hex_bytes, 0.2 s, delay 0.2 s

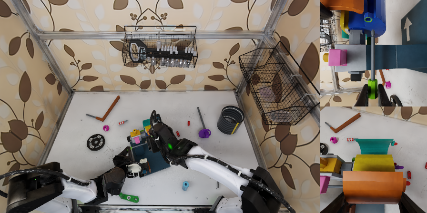R -27 713 405, -30 66 69, 93 4 37, 72. L -161 772 365, 17 17 97, 3 98 -18, 12. Camera 901, -1 78 63, 100 2 0

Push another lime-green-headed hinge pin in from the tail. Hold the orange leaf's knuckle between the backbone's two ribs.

7F8801814800800800AB7800800800800800800FFF
